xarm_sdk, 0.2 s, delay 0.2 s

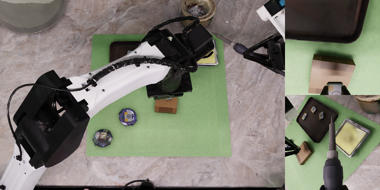R 350 -240 124, 17 76 -62, 61 -58 -55, 18. L 279 -51 52, 3 -6 -100, 13 -99 6, 17. Camera 0 5 859, 32 1 -95, 0 -100 -1
right.set_servo_cartesian([350.4, -239.7, 123.9, -138.7, -34.2, 20.0])
right.set_gripper_position(162)
left.set_servo_cartesian([279.2, -50.8, 51.8, 176.3, -1.2, 7.6])
left.set_gripper_position(154)

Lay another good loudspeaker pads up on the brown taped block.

right.set_servo_cartesian([350.2, -239.5, 123.7, -138.6, -34.2, 20.0])
right.set_gripper_position(0)
left.set_servo_cartesian([272.3, -37.9, 31.9, 180.4, 0.3, 8.6])
left.set_gripper_position(91)
